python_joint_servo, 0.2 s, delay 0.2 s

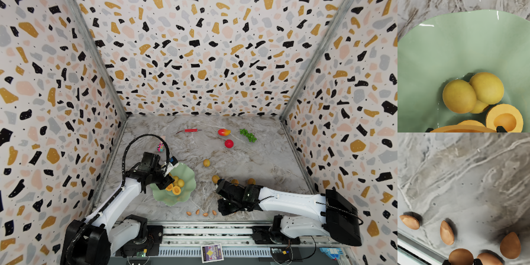R joints 65 73 39 -36 -6 48, 97 -64 50, 7 34 -94, 33 -90 -30, 16. L joints -14 62 36 -36 19 29, 231 190 97, 37 -44 -82, -75 -66 1, 45. Camera -137 54 876, 65 -1 -76, 0 -100 1
right.servo_j([1.131, 1.275, 0.674, -0.625, -0.101, 0.830])
right.gripper.move(0.016)
left.servo_j([-0.242, 1.075, 0.632, -0.633, 0.334, 0.514])
left.gripper.move(0.045)

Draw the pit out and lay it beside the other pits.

right.servo_j([1.146, 1.319, 0.586, -0.468, 0.020, 0.897])
right.gripper.move(0.014)
left.servo_j([-0.195, 1.132, 0.645, -0.696, 0.298, 0.591])
left.gripper.move(0.058)
